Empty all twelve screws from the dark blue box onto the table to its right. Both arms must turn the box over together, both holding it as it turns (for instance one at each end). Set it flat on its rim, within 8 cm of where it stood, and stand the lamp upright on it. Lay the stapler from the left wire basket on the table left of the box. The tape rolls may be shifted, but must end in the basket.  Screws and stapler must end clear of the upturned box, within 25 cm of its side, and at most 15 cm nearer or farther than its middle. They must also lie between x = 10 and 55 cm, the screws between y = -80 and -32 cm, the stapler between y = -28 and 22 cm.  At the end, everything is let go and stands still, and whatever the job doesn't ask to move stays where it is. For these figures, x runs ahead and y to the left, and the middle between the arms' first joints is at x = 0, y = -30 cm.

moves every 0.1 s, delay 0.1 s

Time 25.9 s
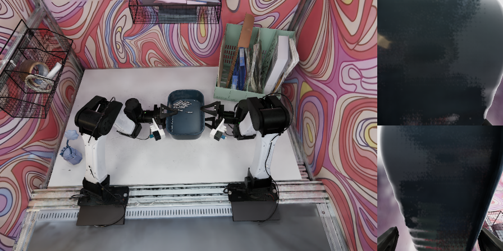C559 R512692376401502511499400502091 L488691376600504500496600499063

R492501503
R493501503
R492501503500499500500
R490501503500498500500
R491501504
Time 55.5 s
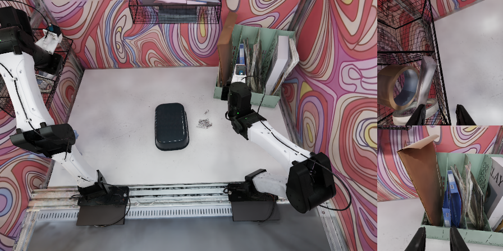C559 R544652396510519598600499490028 L380629387480582554593534483038

L475502510499497507500
L477502510499497507500
L480503508499497506500
L483503507499497506500
L484502507500497505500
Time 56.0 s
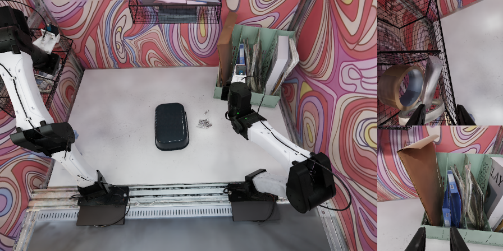C559 R544652396510519598600499490028 L377629387478581554592536483038

L484502507500497505500
L484503507499497505500
L487504506499497504500
L491504505499498503500
L495501503
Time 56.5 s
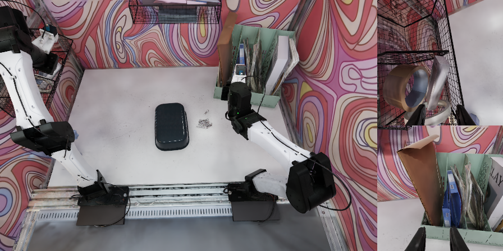C559 R544652396510519598600499490028 L374629388474581553591539485038

L498499501
hold
hold
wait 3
L499505502498501499500
L497509505497501499500
